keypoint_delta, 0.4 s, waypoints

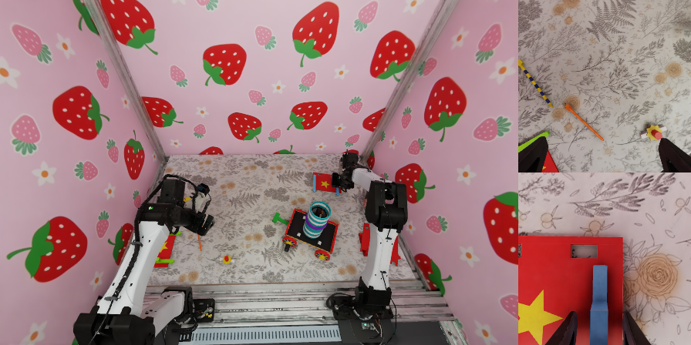R 417 838 679, 9 87 48, 99 -1 -17, 40. L -199 673 381, 25 86 45, 88 0 -47, 95. Camera 863, 1 74 67, 100 -1 0

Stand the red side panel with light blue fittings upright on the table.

R500498501540500493460501507 L500500500504500498496500502
